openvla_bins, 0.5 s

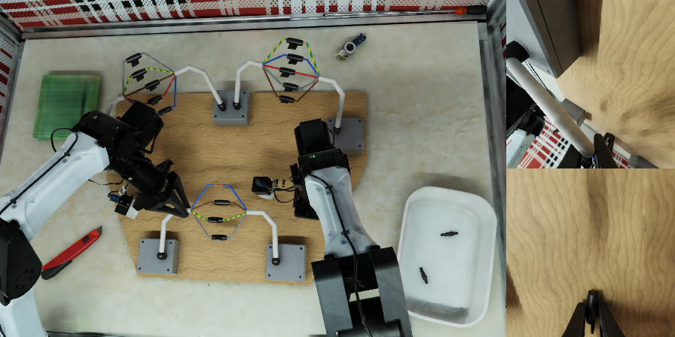R 112 66 922, -3 27 96, 13 -95 27, 11. L -140 82 897, 61 63 49, 12 -68 72, 10. Camera 942, -14 -26 -95

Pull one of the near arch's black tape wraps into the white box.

127 123 109 128 128 128 0 128 128 128 128 128 128 0
